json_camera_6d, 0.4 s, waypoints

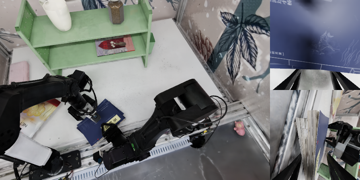R -126 180 684, -63 -31 71, -35 -71 -61, 62. L -233 114 740, 11 56 82, -62 69 -38, 68. Camera 714, 0 -49 -87
{"right": {"position": [-0.126, 0.180, 0.684], "rotation": [-0.693, 0.636, -0.339, -0.351, -0.708, -0.613], "gripper": 0.062}, "left": {"position": [-0.233, 0.114, 0.740], "rotation": [0.780, 0.463, -0.420, -0.615, 0.689, -0.382], "gripper": 0.068}}

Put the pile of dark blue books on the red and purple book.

{"right": {"position": [-0.126, 0.180, 0.684], "rotation": [-0.693, 0.637, -0.339, -0.351, -0.708, -0.613], "gripper": 0.062}, "left": {"position": [-0.217, 0.129, 0.728], "rotation": [0.765, 0.424, -0.485, -0.622, 0.681, -0.387], "gripper": 0.068}}
